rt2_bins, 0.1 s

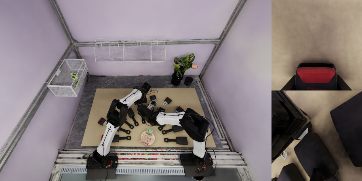R 345 25 41, 68 22 -70, -39 -69 -61, 0. L 446 44 23, 29 6 -95, 13 -99 -2, 51. Camera -111 69 912, 61 0 -79, -3 -100 -2

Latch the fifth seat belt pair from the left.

0 128 128 128 128 128 128 255 129 128 129 127 125 129 161
